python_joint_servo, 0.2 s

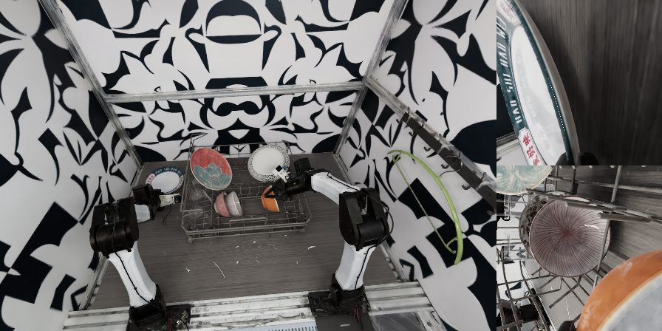R joints 9 106 75 -36 -57 14, 374 -106 138, 8 86 -50, 16 -51 -84, 7. L joints 16 118 57 26 11 98, 502 399 23, 81 0 -58, -58 0 -81, 4. Camera -125 10 862, 68 -5 -73, -8 -100 -1
right.servo_j([0.162, 1.858, 1.304, -0.627, -0.996, 0.242])
right.gripper.move(0.007)
left.servo_j([0.284, 2.052, 1.001, 0.458, 0.198, 1.704])
left.gripper.move(0.004)

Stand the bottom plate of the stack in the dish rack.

right.servo_j([0.160, 1.878, 1.281, -0.622, -1.002, 0.241])
right.gripper.move(0.000)
left.gripper.move(0.000)
